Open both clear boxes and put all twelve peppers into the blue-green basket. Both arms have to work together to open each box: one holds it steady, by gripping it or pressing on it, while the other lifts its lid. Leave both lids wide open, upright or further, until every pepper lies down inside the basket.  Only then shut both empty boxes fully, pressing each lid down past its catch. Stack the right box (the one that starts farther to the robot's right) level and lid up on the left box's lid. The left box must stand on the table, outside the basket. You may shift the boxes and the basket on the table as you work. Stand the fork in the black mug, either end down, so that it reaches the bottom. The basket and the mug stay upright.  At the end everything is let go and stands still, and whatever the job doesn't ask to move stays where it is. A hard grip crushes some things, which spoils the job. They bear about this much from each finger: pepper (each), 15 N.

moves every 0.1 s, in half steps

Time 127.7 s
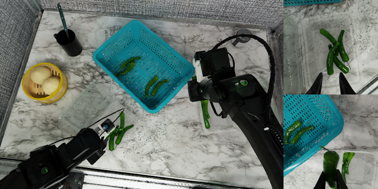C573 R544654301496594534599499516016 L461669260532587538569506428029

R486480498 L500496498509498491500
R488478499 L507486507509498491500
R488478501 L509484509509498491500
R488478501 L509486507509498493500
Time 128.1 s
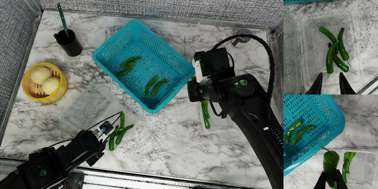C573 R543654301495594533599499516016 L461669259532586538569506428029

R490478499 L507486507509498493500
R492480499 L507488505507498493500
R496484498 L503492506506498495500
R500486500 L502496502
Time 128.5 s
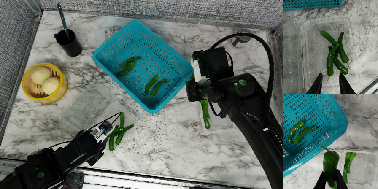C573 R542653301495594534599499517016 L462668260535584542570507429029

R500488500
R502490500
R502492500
R502492500
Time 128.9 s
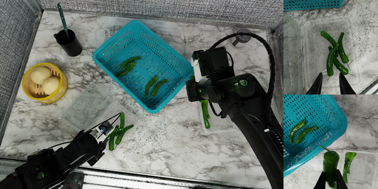C573 R542652301495594535598499517016 L462668260535584542570507429029

R500494500
hold
hold
hold
R484502516500508500500 L502512502499510510495
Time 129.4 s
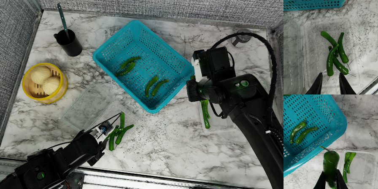C573 R542651301494593535598499517016 L462668260535584542570507429028

R467504532502516502500 L506520503498518520495
R430510562506526503500 L505538506493518529495
R405530585506536501500 L505542508489514531500
R386548599508546503500 L505538511487508528500
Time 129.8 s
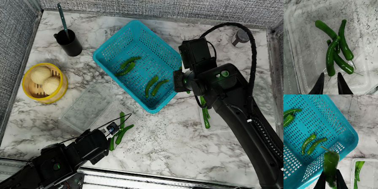C573 R531649308494592540599501512016 L461675259524590535564513424023

R381556604513556507500 L508532515486502522500
R390578595513556507500 L506528513488500519500
R395596590511554505500 L503526512490500515500
R417620570504540500500 L501520510491500513500
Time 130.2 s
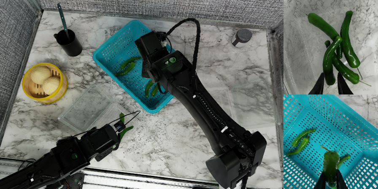C573 R506659325500589546599505491016 L461682260512595528561515422023

R435636550498530496500 L499518510491498513500
R471626527493520491500 L499518510491498513500
R490606521493514491500 L499518510491498513500
R506586517495512491500 L497518508491498511500
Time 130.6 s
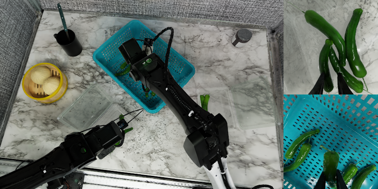C573 R499676328505590543599502484016 L461685261507597525561516422023

R510576515495510491500 L495520507491498511500
R511560513497508492500 L492520501491500511500
R513548509497508492500 L492518497491500509500
R515538506497508494512 L491516495491500507495
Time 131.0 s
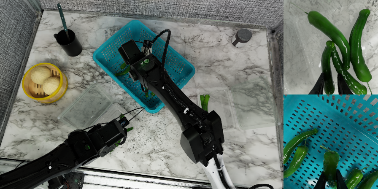C573 R499680329506591542599501483018 L461685263503597526561518423022

R513536507499508494512 L493516493491500505495
R513536507497506494507 L495514491490502503495
R515538504497506492500 L497514488488502503500
R513534505497506494500 L497514488488502503500
